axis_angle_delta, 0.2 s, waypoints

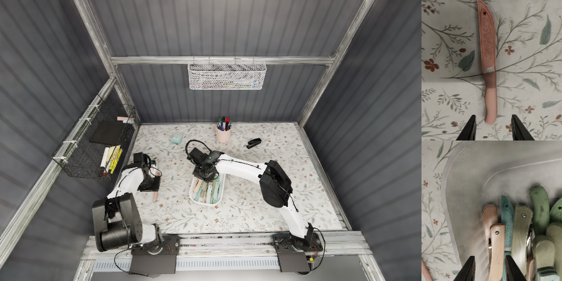R 300 112 75, 27 22 -94, -33 -89 -30, 29. L 242 352 64, 16 -2 -99, 0 -100 2, 35. Camera -129 68 880, 64 -1 -77, -2 -100 0

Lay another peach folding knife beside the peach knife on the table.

right position: 0.6 0.2 -4.7; rotation: -0.86 0.46 0.22 2.5; gripper: 2.9
left position: 0.0 0.1 0.0; rotation: -0.58 -0.76 -0.28 0.4; gripper: 3.6
